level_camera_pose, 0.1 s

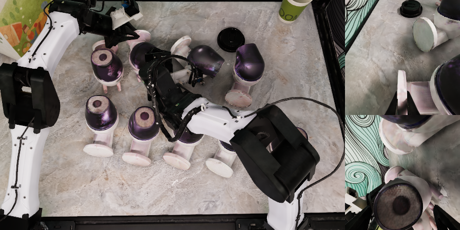R -32 737 437, -21 49 85, 3 87 -50, 90. L -94 762 559, 77 62 19, 19 6 -98, 12. Camera 828, 2 93 37, 100 -2 0
R492684359479549585503587450090 L477691390577562519519506402012

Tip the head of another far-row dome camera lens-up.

R492685362480549585500587450089 L477690390577561519519506402000
